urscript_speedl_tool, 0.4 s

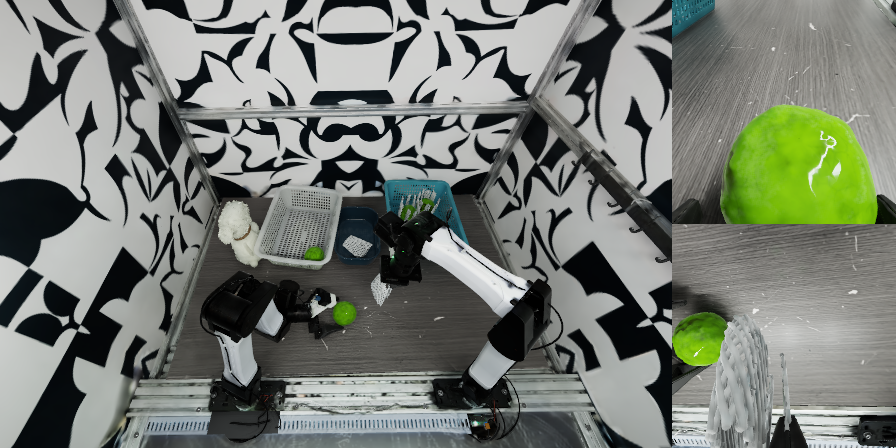R 155 719 367, -9 100 -2, 99 9 -7, 1. L 0 882 349, 93 34 13, 14 0 -99, 91. Camera 907, 0 78 63, 100 0 0

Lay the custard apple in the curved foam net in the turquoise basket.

speedl(in_tool([0.000, 0.000, 0.000, 0.00, 0.00, 0.00]), a=5) # right
rq_move(255) # right
speedl(in_tool([0.001, 0.000, 0.002, 0.00, 0.00, 0.00]), a=5) # left
rq_move(91) # left
